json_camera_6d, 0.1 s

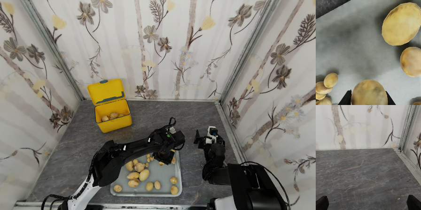R 277 161 771, 11 -62 78, 99 8 -8, 95. L 27 310 751, -3 69 73, 91 32 -27, 37. Camera 803, 1 -68 -73
{"right": {"position": [0.277, 0.161, 0.771], "rotation": [0.013, -0.783, -0.622, 0.994, 0.078, -0.078], "gripper": 0.095}, "left": {"position": [0.027, 0.310, 0.751], "rotation": [0.414, -0.653, 0.635, 0.910, 0.318, -0.266], "gripper": 0.037}}

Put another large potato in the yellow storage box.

{"right": {"position": [0.277, 0.161, 0.771], "rotation": [0.013, -0.782, -0.623, 0.994, 0.078, -0.078], "gripper": 0.095}, "left": {"position": [0.003, 0.249, 0.717], "rotation": [0.398, -0.710, 0.581, 0.918, 0.310, -0.248], "gripper": 0.032}}
